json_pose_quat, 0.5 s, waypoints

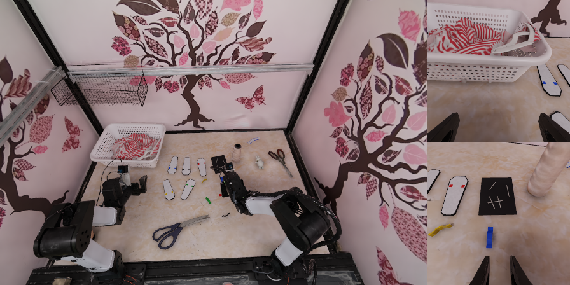R 353 -136 61, 78 13 -61, 18 -98 2, 25. L 379 302 82, 92 -12 -38, -10 -99 7, 94. Camera -128 -49 894, 66 -3 -75, -4 -100 0
{"right": {"position": [0.353, -0.136, 0.061], "rotation": [0.033, -0.893, -0.083, -0.442], "gripper": 0.025}, "left": {"position": [0.379, 0.302, 0.082], "rotation": [0.056, 0.831, -0.024, 0.552], "gripper": 0.094}}

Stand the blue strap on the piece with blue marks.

{"right": {"position": [0.362, -0.119, 0.062], "rotation": [0.029, -0.888, -0.068, -0.455], "gripper": 0.024}}
